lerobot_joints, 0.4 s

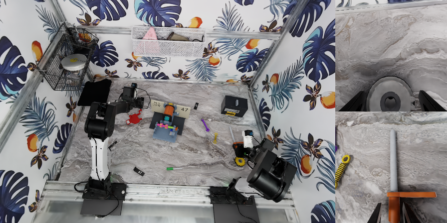R joints -37 80 21 -3 -35 -28, 259 -381 20, 66 22 -72, 7 -97 -23, 29. L joints -9 127 80 3 0 -1, 554 224 28, 70 -10 -71, -13 -99 1, 74. Camera -144 17 936, 56 0 -83, 3 -100 2
{"right_j1.pos": -37.4, "right_j2.pos": 79.9, "right_j3.pos": 21.1, "right_j4.pos": -2.7, "right_j5.pos": -35.2, "right_j6.pos": -27.8, "right_grip.pos": 31, "left_j1.pos": -8.6, "left_j2.pos": 127.0, "left_j3.pos": 79.6, "left_j4.pos": 2.7, "left_j5.pos": -0.2, "left_j6.pos": -1.2, "left_grip.pos": 79}

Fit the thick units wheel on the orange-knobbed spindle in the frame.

{"right_j1.pos": -37.1, "right_j2.pos": 79.9, "right_j3.pos": 20.6, "right_j4.pos": -1.9, "right_j5.pos": -33.9, "right_j6.pos": -27.6, "right_grip.pos": 33, "left_j1.pos": -8.6, "left_j2.pos": 127.0, "left_j3.pos": 79.6, "left_j4.pos": 2.7, "left_j5.pos": -0.2, "left_j6.pos": -1.2, "left_grip.pos": 79}
